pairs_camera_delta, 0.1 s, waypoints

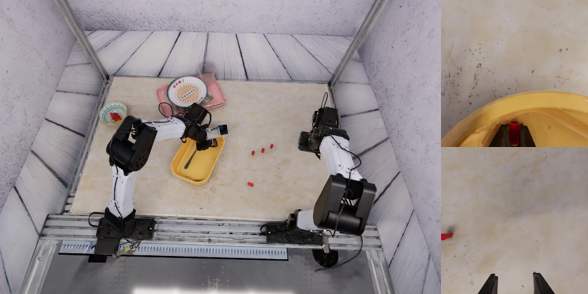R 339 -9 956, 8 8 99, 98 18 -10, 30. L -26 -14 1075, 55 31 77, 11 90 -43, 8. Camera 951, 1 -48 -87

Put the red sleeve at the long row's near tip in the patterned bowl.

R: position x=+0 y=+0 z=+0 rotation rx=-0.1 ry=+0.4 rz=-0.2 grip=+1 | L: position x=-10 y=-2 z=-45 rotation rx=-0.1 ry=-0.3 rz=+0.3 grip=-4
